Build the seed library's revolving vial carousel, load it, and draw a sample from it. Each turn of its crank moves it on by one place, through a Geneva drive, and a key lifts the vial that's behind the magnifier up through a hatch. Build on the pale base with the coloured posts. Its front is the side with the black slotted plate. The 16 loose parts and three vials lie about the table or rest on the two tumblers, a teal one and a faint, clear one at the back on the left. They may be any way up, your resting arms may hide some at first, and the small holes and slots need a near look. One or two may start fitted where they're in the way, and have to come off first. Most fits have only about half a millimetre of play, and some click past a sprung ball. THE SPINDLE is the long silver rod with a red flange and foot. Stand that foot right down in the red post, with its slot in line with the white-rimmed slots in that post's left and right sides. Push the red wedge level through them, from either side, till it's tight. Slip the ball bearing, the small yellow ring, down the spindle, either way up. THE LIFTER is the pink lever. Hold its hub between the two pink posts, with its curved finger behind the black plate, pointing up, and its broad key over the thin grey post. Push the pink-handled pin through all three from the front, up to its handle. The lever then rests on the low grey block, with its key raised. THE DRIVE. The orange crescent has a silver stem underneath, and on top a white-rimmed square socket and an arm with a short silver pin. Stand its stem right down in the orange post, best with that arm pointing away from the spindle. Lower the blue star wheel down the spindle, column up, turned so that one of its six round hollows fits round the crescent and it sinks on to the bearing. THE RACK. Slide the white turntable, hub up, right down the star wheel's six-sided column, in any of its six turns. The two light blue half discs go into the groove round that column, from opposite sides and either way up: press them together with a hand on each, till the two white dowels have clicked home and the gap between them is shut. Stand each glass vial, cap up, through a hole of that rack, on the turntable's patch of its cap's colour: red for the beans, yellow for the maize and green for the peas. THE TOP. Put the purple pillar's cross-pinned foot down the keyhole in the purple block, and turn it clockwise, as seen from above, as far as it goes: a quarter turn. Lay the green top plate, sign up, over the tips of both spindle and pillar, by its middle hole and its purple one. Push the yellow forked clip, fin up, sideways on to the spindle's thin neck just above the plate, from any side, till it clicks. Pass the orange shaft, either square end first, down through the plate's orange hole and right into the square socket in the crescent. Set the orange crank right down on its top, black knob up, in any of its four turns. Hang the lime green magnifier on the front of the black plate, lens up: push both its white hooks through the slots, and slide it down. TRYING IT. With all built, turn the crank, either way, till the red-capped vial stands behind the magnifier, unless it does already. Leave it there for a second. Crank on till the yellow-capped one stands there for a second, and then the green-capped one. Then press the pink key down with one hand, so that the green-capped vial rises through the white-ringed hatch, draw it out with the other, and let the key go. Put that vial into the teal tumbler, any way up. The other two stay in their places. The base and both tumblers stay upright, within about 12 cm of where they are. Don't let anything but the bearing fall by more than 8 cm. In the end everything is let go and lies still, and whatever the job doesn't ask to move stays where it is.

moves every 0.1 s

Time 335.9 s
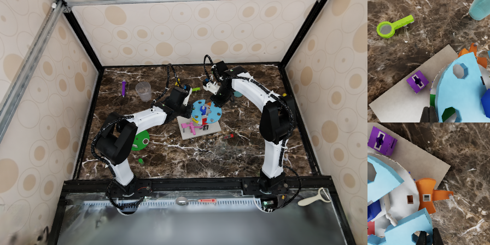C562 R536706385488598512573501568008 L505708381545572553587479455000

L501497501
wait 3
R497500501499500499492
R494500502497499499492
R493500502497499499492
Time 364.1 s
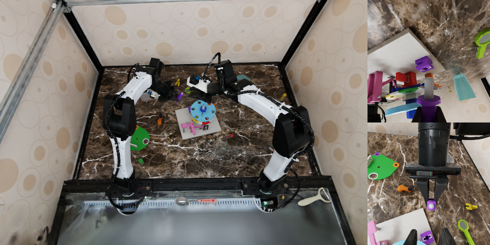C562 R502679383418552524515480597030 L490701394562578505519479596014

L511488494499498491490
L510490493498498491490
L510490492498498492490
L509487493499499493490
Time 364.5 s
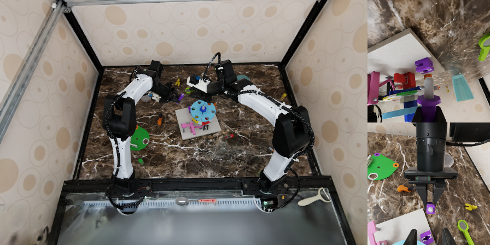C562 R502678383418552524515480597030 L491703394564576505515481597014

R500502500 L508483494500500493490
R500502500 L507482494501501494490
L505482493500501494490
L505483493500501495490
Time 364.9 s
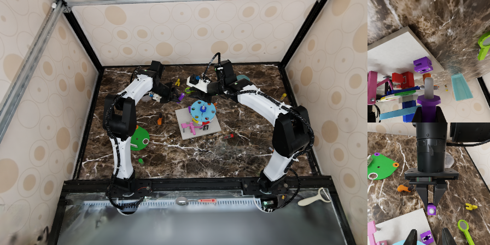C562 R502679383418552523515480597030 L492703394565575506514480597014

L505483492500501495490
L504485493500500496490
L503491495499500497490
L502498497
